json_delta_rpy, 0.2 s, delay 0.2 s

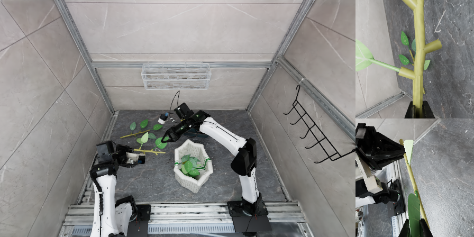R 285 127 254, -22 80 -56, 73 -25 -63, 11. L 259 303 208, 71 -26 -65, -63 15 -76, 9. Camera -127 77 902, 65 -3 -76, -4 -100 1

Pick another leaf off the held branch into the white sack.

{"right": {"position": {"x": 3.1, "y": -8.7, "z": 14.6}, "rotation": {"roll": -0.7, "pitch": -1.5, "yaw": -1.3}, "grip": 0.00}, "left": {"position": {"x": 0.3, "y": 0.3, "z": -0.7}, "rotation": {"roll": -0.1, "pitch": 0.1, "yaw": -0.1}, "grip": 0.00}}
